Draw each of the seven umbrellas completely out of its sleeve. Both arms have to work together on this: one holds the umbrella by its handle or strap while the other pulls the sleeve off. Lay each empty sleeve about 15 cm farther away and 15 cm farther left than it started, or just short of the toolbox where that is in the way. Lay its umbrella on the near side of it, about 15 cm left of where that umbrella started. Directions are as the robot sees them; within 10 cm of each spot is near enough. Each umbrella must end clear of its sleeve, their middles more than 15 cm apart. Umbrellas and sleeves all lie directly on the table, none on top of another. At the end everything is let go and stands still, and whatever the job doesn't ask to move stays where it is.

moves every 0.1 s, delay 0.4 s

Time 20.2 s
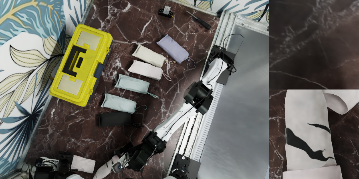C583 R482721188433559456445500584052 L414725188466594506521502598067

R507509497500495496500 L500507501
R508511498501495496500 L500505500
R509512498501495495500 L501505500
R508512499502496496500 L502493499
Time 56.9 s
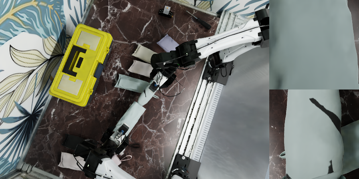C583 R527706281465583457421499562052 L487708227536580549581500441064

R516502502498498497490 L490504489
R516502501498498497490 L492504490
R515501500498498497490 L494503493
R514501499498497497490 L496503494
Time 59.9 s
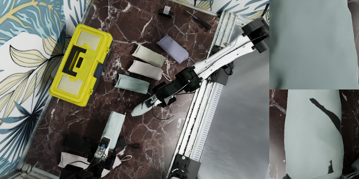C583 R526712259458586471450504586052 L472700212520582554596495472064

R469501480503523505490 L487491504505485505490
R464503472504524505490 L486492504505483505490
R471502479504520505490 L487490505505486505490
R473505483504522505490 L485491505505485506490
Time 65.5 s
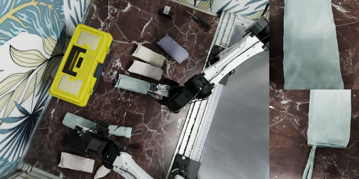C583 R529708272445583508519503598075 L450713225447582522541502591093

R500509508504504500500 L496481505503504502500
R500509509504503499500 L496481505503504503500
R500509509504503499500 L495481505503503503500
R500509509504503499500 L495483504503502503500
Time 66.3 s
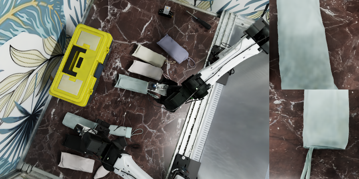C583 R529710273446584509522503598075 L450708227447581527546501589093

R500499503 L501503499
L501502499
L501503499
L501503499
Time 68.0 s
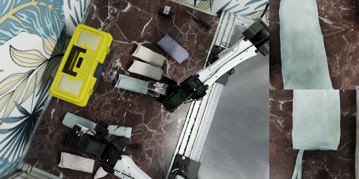C583 R528713276448584516526498597075 L450707227447580528547501588093

R483519493495496504500 L508489507500517500500
R490517495496496503500 L508487508501519500500
R493509496496497503500 L507484509501520501500
R493503495497497503500 L507481510502521502500
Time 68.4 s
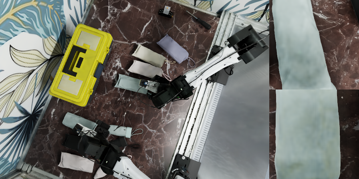C583 R520721279449584518528496596075 L451708227451581532555501583093

R494501494497497502500 L508481510502522502500
R495500494497497502500 L509482510502522502500
R496501495498497501500 L510482510502523501500
R497501496498498500500 L511483510502523501500
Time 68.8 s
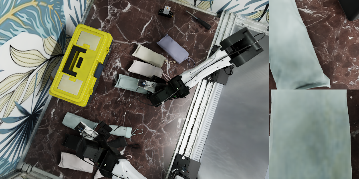C583 R519726279448584517527498596075 L453707228457582538567500575093

R497500497498498500460 L512484510501524501500
R498500497499499500460 L513488509501524500500
R498500498499499500460 L514491509501524499500
R499500498499499500460 L514494508501524498500
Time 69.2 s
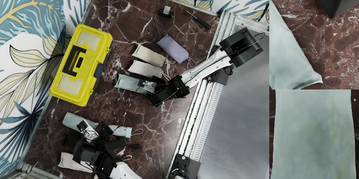C583 R518725278447583515525499597075 L455703229466581547581500559093

R499500498499499500460 L515498508500524497500
R500500498499500500460 L517501508500524496500
R500498499 L518502507500524496500
R500496499 L519501507500524496500
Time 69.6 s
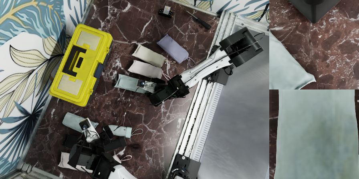C583 R517726278447583514525500597052 L457697231474580553591503541093

R500483498500496500490 L518501507501524496500
R499470498500492500490 L519501507501524495500
R499462498500486500490 L520502506501523495500
R498455497499482502490 L521502505501523494500
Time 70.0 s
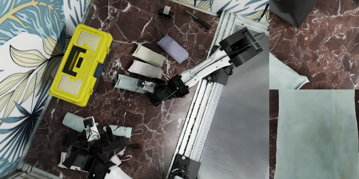C583 R517726278446583513525500597052 L460696232485581557598503521093

R494454497498479504490 L522502505501523494500
R492456496498476505490 L523501506501523494500
R492462496499474505490 L524502505501522494500
R493466495499472506490 L527502506501522494500
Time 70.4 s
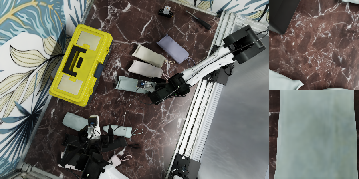C583 R519722278449586508514499599052 L463694233497581558600504501093

R494469493499471506490 L528503507502521493500
R494470493498470506490 L528504508502521493500
R495473493498469506490 L529504508502520493500
R496474493497469506490 L531505509501520493500
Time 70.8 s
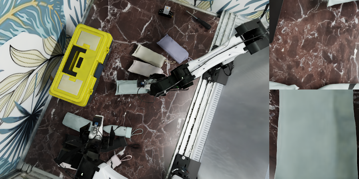C583 R519715279450586495491500600052 L466693233507582557598504482093

R496474492497469507490 L533505509501519493500
R495473490496469508490 L533505509501518493500
R495472489495469508490 L533508509501516493500
R493471488495470508490 L533509508501513492500
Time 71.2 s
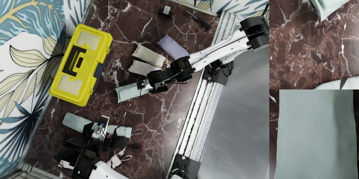C583 R519714280455587482465501594052 L471693234517582555594504465093

R493473488495477508490 L528509507501510492500
R495478488496480507490 L527509505500508492500
R497484489496483505490 L525505505501507493500
R497485491496485504490 L525504505501506493500
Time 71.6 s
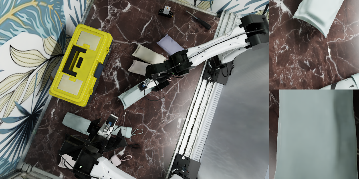C583 R520712281462587469441503581052 L477694236524582552587505452093

R495485492496487504490 L524502505501505494500
R495484492496489504490 L522499506502505495500
R496484491496489504490 L520497506502504496500
R496484491495489504490 L519496506502504497500
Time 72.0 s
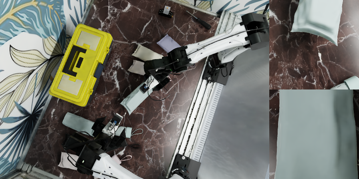C583 R520711280466586462428502570052 L482697236530582549585501447093

R496485492495491504490 L517495505502504497500
R495485492495494503490 L515495505502503497500
R495484492495496503490 L513495504502502497500
R495484492495497503490 L512495504502502497500
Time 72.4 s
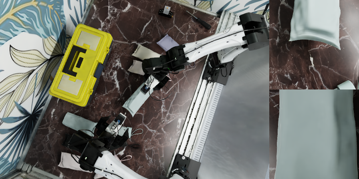C583 R520711279469586460422502563052 L485699236532582548583500444093

R494484492495498503490 L512495504502502496500
R494484492495499503490 L511495504502502496500
R495485494496499503490 L511495504502502496500
R497490496497499502490 L509495502501501497500
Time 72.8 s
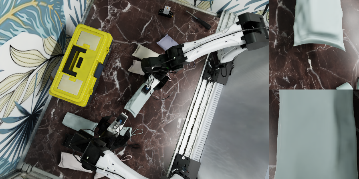C583 R520711279471586458420502560052 L486699237532582547583500444093

R499494498 L507496500
R500495499 L504498499
R500496500 L502500499
R499496500
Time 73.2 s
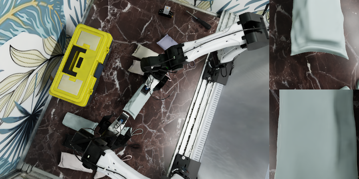C583 R519708278470584455419503558052 L487698238534581548582500442093

R499496500 L500502500
R499496500 L500502500
R499497501 L499502500
L499502500
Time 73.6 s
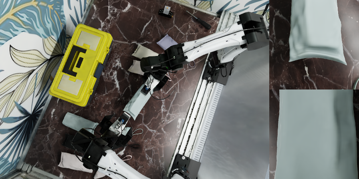C583 R519708277471584454419504558052 L488697238535580549582499442093

hold
hold
hold
hold
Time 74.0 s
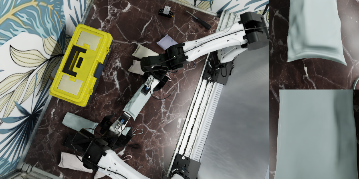C583 R519707277470583454419503558052 L489697238535580548582499442093

L503502511
L506503523
L514506533500499500500
L518509537
L514517530501496500500
L509520523502495501500
L501520515503495503500
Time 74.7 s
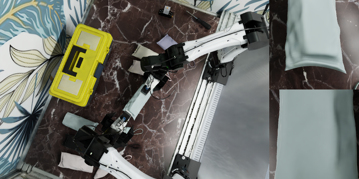C583 R519707277470583454419503558052 L492697243537580547580498440093

L496519510504496504500
L493513507505497505500
L493508506505498505500
L493501505505498505460
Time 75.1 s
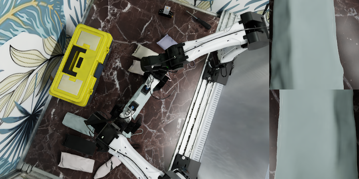C583 R519707277470583454419503558052 L500706250540580545580493441093

L493496505504498505460
L493492504504499504460
L494490503503499504460
L494490503503499503460
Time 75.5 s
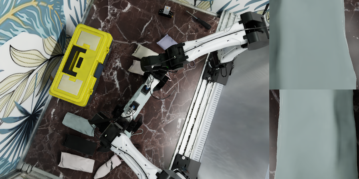C583 R519707277470583454419503558052 L500712250538580546582494443075

L494489502503499503460
R502500504 L489488496503499503490
R505500507 L485487491503499503490
R510501514 L478488480503500503490
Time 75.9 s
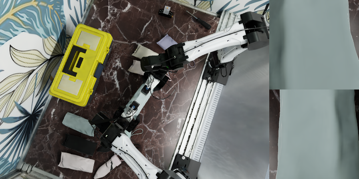C583 R519707277470584454418503558052 L500712250537580547582495443068

R516502521 L471489470502500503490
R517505519 L475492471
R519508517 L479495472
R520511515500500496490 L482499474
R521513515500500495490 L483502474
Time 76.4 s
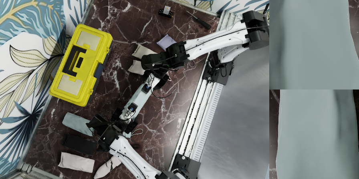C583 R520705280468583454419501558052 L495710246536580549583497444068

R520513514501500495490 L485504476
R518513510501500495490 L489505481
R517512507501499495490 L492504484
R516512506500499495490 L491504486
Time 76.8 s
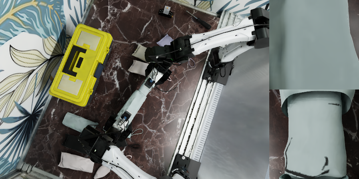C583 R522704285465582454419499559052 L489707239534579551583500444068

R515511505500498495490 L490505487
R516511504500498496490 L489505487
R516511503500498496490 L489506487
R517510502499498496490 L488506487
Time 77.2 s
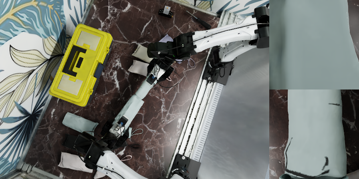C583 R524704288465582455420499560052 L487707235535579550582499443068

R515510501499498496490 L489506488
R514510500499498495490 L491506490
R513510498499497495490 L494505493
R513510497499497495490 L494505494
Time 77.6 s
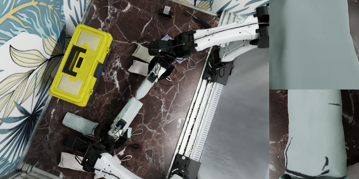C583 R525705291465582456420499560052 L485707232536579550582500443068

R512510497498498495490 L494506494
R511509497498498496490 L494506494
R511509497498498496490 L495505495
R508506497499498497490 L497503496
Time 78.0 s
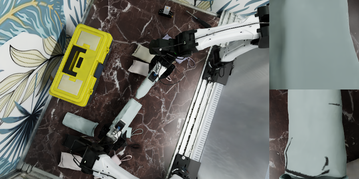C583 R525705291465583456420498560052 L485707231536579550582499443068

R504503497 L498501498
R501501498
hold
hold
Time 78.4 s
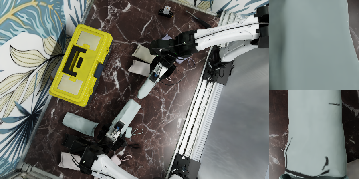C583 R528707291469584455419501559052 L483708230536580549582498443068

hold
R501501495500505500490 L496500499501495500490
R501500491500510500490 L492499498501490500490
R500498484500518500490 L487499496501483500490
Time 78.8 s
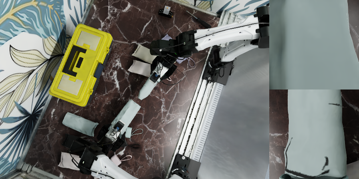C583 R528707291469583454419502559052 L483708230536580548582498442068

R494494480501524502490 L484498495501478501490
R488493477501530504490 L482494496502475502490
R483494476502534504490 L478487498503472504490
R478496473502536504490 L479485500504471505490
R473496471502538506490 L480486500504470505490
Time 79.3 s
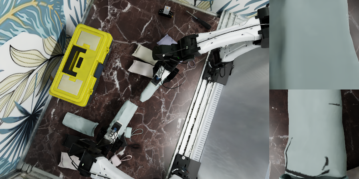C583 R532708285469584456424506565052 L481711227532580550588494453068

R468499470502539506490 L484487501504471504490
R463497469501539507490 L484487501504472505490
R461491478500533510490 L485488501504478505490
R460489477500532512490 L485489500503478506490
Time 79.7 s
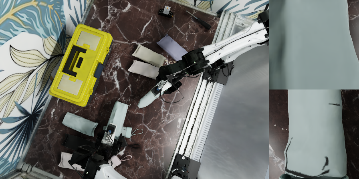C583 R533710273462586466440505580052 L477711224518581555597494477068

R461492475500532512490 L485490498503477506490
R465493476501528511490 L488490498503480506490
R467498475501529510490 L488488498503478507490
R467500477502532509490 L486488497503476508490
